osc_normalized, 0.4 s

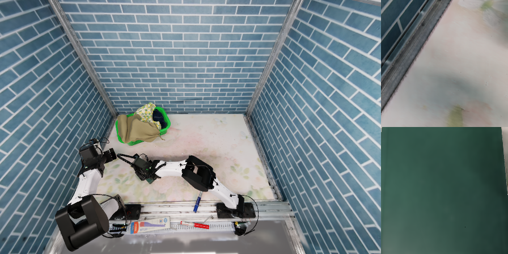R 233 224 24, 41 44 -80, 73 -68 0, 68. L 284 448 131, 71 33 -63, 42 -91 0, 94. Camera -142 -50 879, 65 -2 -76, -2 -100 1

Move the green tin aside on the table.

[-0.002, -0.001, -0.068, 0.006, -0.001, -0.010, 0.42, 0.000, 0.000, 0.000, 0.000, 0.000, 0.000, -1.00]
